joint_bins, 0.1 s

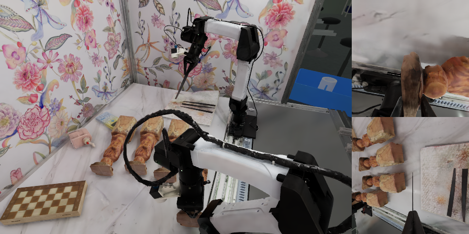R joints -21 90 93 -89 -32 -14, 290 -323 245, 25 47 -85, -3 -87 -49, 2. L joints -20 53 40 -85 -2 -31, 80 281 101, -11 8 -99, 18 -98 -10, 23. Camera 11 595 675, 28 -75 -59, -94 -34 -1

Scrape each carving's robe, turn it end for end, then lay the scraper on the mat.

128 128 128 128 128 128 0 147 128 128 129 127 149 0
